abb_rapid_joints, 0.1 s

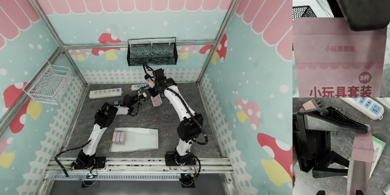R joints 20 99 102 -58 -7 -18, 406 -136 250, 49 30 -82, 62 -78 9, 30. L joints -35 145 90 79 30 28, 466 -122 194, 35 -86 36, -61 -50 -62, 65. Camera -152 -93 922, 60 0 -80, -3 -100 -2
T_ROB_R: MoveAbsJ [19.8,98.8,101.9,-58.3,-7.0,-18.4], vmax, fine, tool0;
T_ROB_R: g_MoveTo 30.1;
T_ROB_L: MoveAbsJ [-35.1,145.0,90.4,79.3,30.4,28.1], vmax, fine, tool0;
T_ROB_L: g_MoveTo 64.9;

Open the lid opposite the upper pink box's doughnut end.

T_ROB_R: MoveAbsJ [19.9,98.3,101.9,-56.4,-5.1,-18.5], vmax, fine, tool0;
T_ROB_R: g_MoveTo 30.9;
T_ROB_L: g_MoveTo 60.7;
